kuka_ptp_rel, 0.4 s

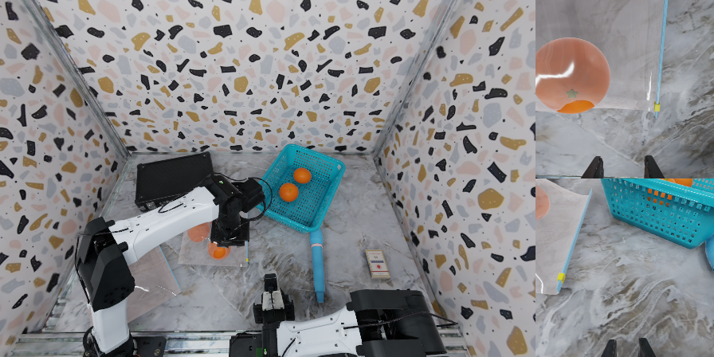R joints 91 92 38 -39 66 87, 146 -86 79, 91 0 -41, 5 -99 9, 14. L joints -48 114 100 -78 0 -50, 248 30 125, -1 0 -100, 3 -100 0, 25. Camera -57 -55 792, 64 -2 -77, -1 -100 2

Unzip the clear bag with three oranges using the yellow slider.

R: PTP_REL {A1 -0.01, A2 -0.13, A3 -0.18, A4 0.35, A5 0.06, A6 -0.29}
R: GRIP(13.8)
L: PTP_REL {A1 0.06, A2 0.12, A3 0.23, A4 -0.17, A5 0.15, A6 0.04}
L: GRIP(25.7)
